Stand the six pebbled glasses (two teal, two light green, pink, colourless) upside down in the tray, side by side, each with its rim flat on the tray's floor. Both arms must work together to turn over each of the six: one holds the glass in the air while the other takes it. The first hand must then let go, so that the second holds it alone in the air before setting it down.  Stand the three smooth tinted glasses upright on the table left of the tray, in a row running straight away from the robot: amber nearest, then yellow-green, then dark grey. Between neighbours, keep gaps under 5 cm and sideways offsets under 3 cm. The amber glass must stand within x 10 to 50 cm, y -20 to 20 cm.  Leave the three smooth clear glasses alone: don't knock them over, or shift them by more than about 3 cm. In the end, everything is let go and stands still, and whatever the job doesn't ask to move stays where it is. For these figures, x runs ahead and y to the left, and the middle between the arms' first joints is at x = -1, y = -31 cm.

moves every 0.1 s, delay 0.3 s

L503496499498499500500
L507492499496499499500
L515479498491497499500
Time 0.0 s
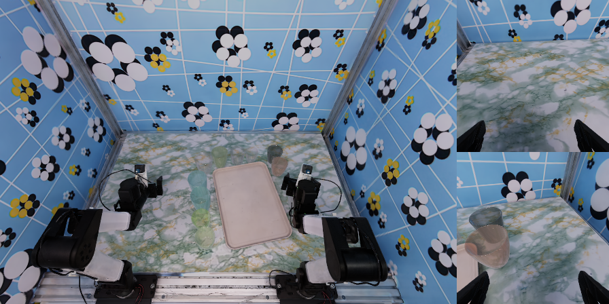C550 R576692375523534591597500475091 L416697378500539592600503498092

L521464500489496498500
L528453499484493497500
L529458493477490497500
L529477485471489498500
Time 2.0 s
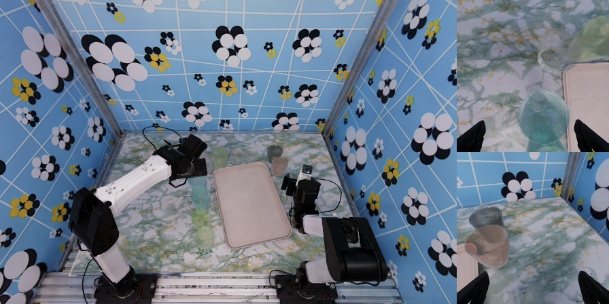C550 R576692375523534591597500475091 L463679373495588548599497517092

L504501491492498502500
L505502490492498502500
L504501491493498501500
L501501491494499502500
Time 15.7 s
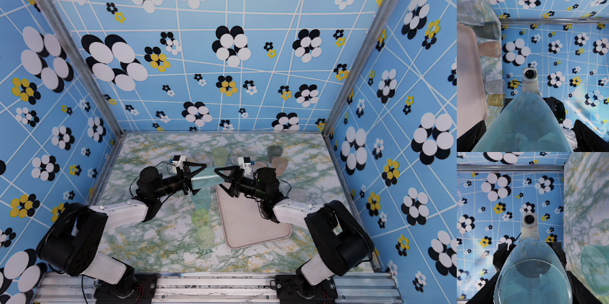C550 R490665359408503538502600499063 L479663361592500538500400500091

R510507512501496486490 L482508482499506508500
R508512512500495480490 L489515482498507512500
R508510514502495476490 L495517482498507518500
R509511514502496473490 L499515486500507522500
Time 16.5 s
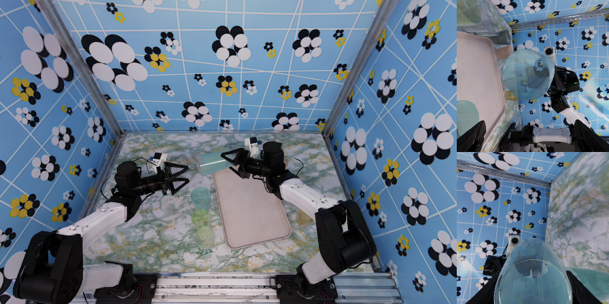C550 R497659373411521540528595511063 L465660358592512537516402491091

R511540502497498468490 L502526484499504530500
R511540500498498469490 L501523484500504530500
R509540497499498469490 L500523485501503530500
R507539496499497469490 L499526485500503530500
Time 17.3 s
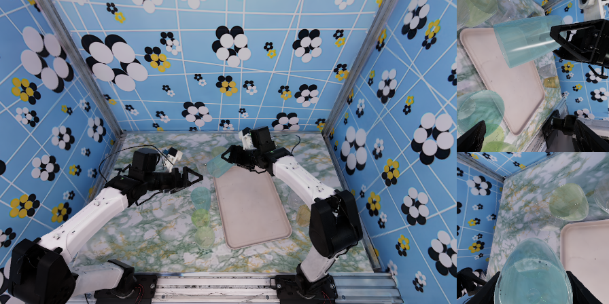C550 R500669381434562542573565520063 L472664353579552531560423477091

R510532499501499470490 L489528492501502531500
R511531499501499470490 L487528493501502531500
R511531500501499470490 L486527494501503531500
R512531500501499470490 L486526494502503531500
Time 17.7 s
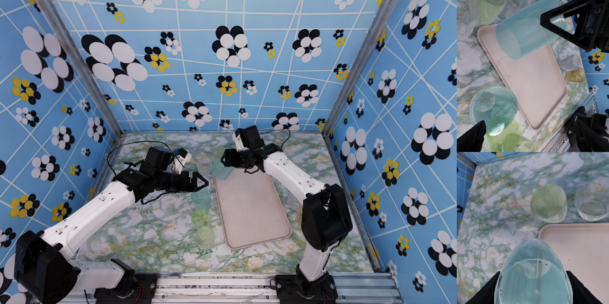C550 R501676383452575544587542524063 L474668351565570531576442471091

R511533499500500474490 L485524494502503530500
R511533497499500479490 L485522493502502529500
R511528496498501485490 L484518494501501524500
R510525495498501490490 L484515495500500520500
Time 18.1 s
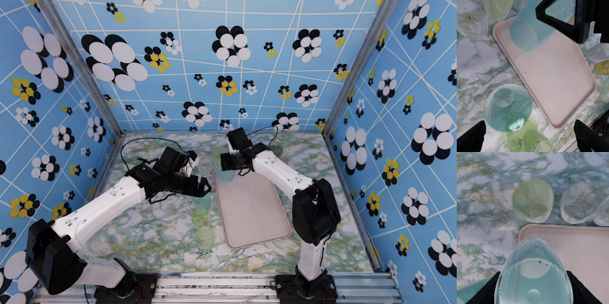C550 R502682385471583547595517528063 L475673351546582532587465465091

R507524494497501493490 L483514495499499517500
R505526493497500494490 L485512495499500515500
R503527492496500495490 L487512494498500514500
R503527492496500496490 L488511494498500513500
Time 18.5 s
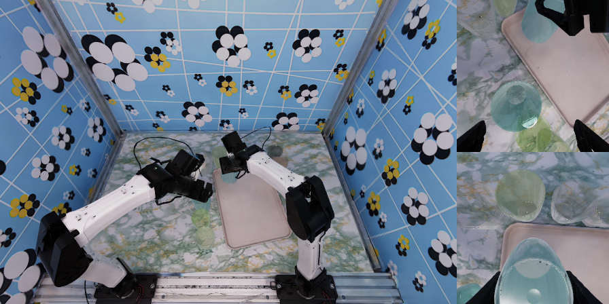C550 R503687386482585550596504528063 L475677350532588535590483461091

R502523492496500497490 L488509494498500511500
R502523492496500497490 L488509493498500510500
R502523492496501497490 L488509493498500511500
R503523492496501497490 L489509494497500510500
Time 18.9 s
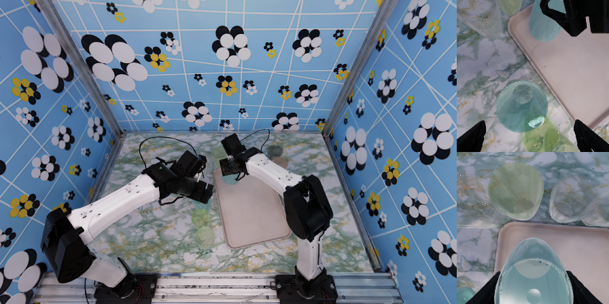C550 R504690386484585550596502528063 L474678351525590536591491460091

R503522491495501497490 L489509494497500509500
R503519491495501497490 L488508494497499508500
R502517491496500497490 L488507493496499507500
R503516491496500498490 L488507493496499506500
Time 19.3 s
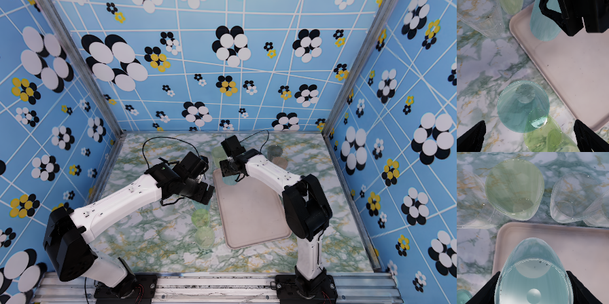C550 R504692387484585550596502528063 L474679351522590537591495459091

R503516491496501498490 L490507494497499505500
R503514491496501498490 L493505495498499504500
R501508494497501498490 L495504497498500503500
R501504496 L497503498
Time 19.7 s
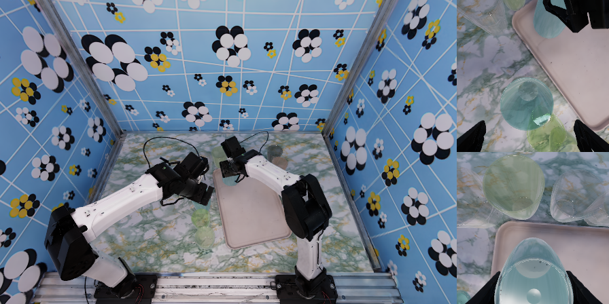C550 R504694386484585550596501528063 L473679350518592536591498459091

R502503497 L499502499
R502502498
R502501498
R502501499
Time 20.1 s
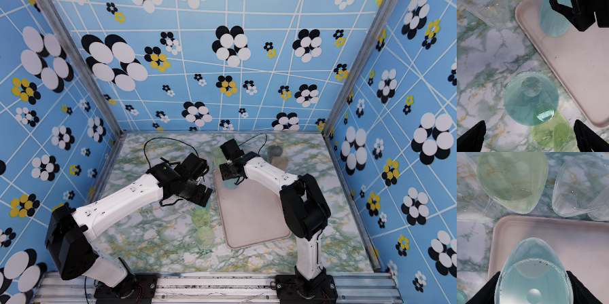C550 R504696385485587548596500529063 L471681349515593534591500460091

hold
hold
hold
hold
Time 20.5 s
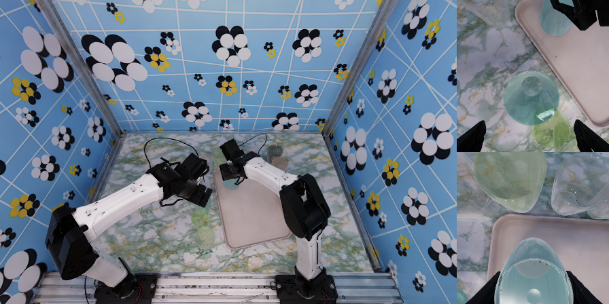C550 R504696385486587548596500528063 L471681349515593534591500459091

R501501499
R501502499
R501502499499500500529
R501502499499500500529
R501502499499500500526
hold
R498499503
R498499503
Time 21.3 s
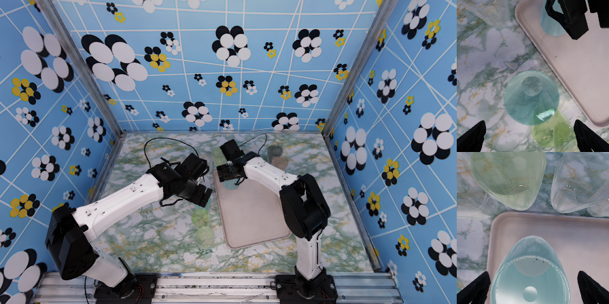C550 R505697384487588546596500528090 L471681349515593534591500459091

R498499503
R498498503 L502503501
R498498502 L502506503
R498494501 L504515506
R498490500 L504522509501500499500
R500480496 L505531510
R501470493501500503500 L503537510
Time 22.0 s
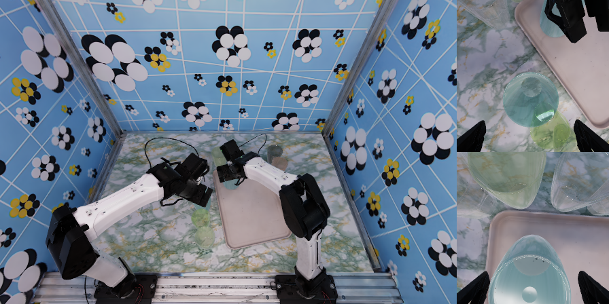C550 R505697384487588546596500528091 L472681349515593534591500459091

R503463489500500507500 L502536510
R504457485500501511500 L502532510
R504458483499502517500 L501524508
R506466482498503521500 L500519506
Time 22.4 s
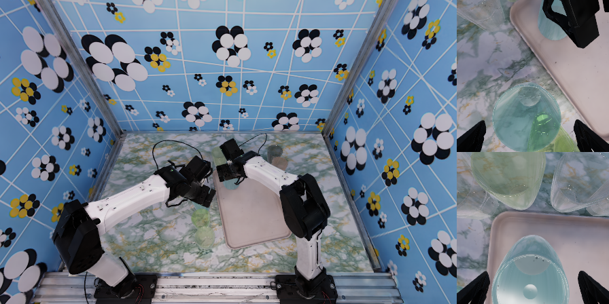C550 R505696383487588546596500528091 L474688352516592535591500459091

R507478481496503524500 L497514503
R504484481495503526500 L496511500
R499482483497502528500 L494510498
R496477485498502530500 L494510497498499502500
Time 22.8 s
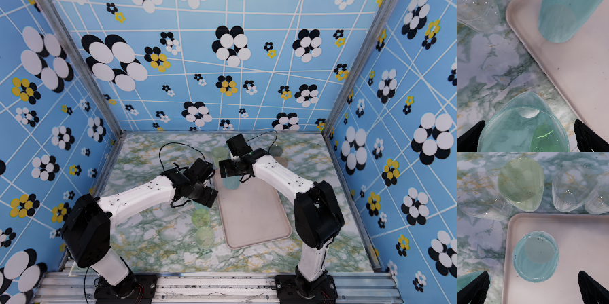C550 R506686380475585546596515525091 L476694355517592536591499458091

R496473486500502531500 L493511496497499502500
R495471487500502531500 L493511496497499502500
R495472487500502531500 L494509496498499502460
R494471487500501531500 L496506497499499501460
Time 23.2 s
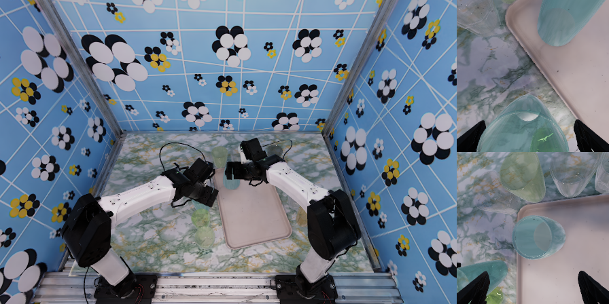C550 R509685374458580542591538518091 L476694356518591536591499458091

R495472487500501531500 L498501499499499501460
R495470487501501531500 L498500500499499501460
R496469487501501531500 L499494505499500500460
R496468486502501531500 L499488509
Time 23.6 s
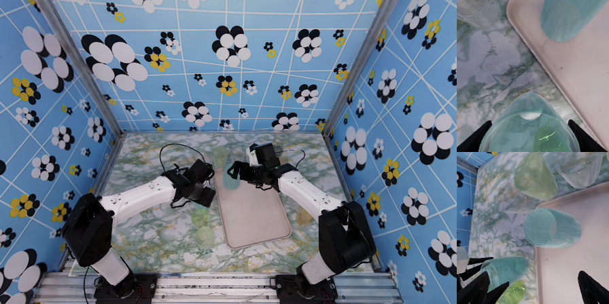C550 R510681370441568543578561510091 L475696355516592535591500459078

R497467487502501531500 L500480514499499497490
R497467486502501531500 L501472517499499494490
R498466487503501531500 L505468513499498487490
R499465487503501531500 L508469509498498482490
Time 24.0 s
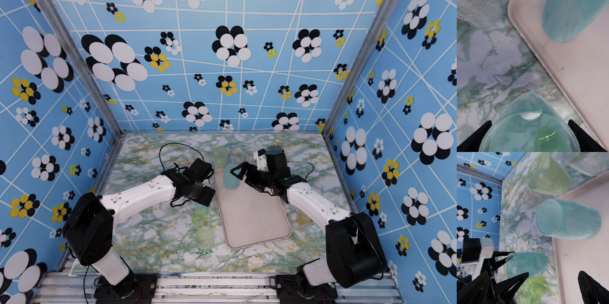C550 R510678366427552544559580503091 L474696356516593534591499460078

R500464487504501531500 L509472502497498478490
R500462487504501531500 L512468500497497473490
R501462487505501528500 L514465499498496470490
R501462488506501526500 L515465499498496468490
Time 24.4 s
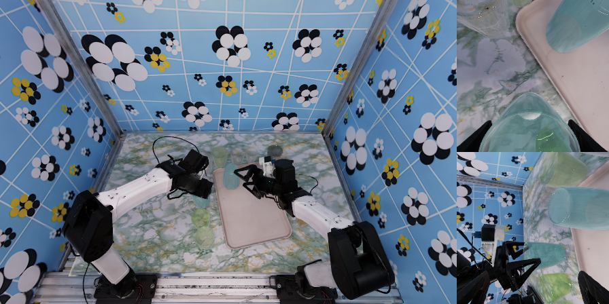C550 R511676362418533546536593496091 L473692360522592531592490463078

R502465490507501521500 L517465499498496468490
R502469492507500516500 L518465500498496467490
R502475494507500510500 L518463500499496467490
R501482496506500506500 L518461500500497466490
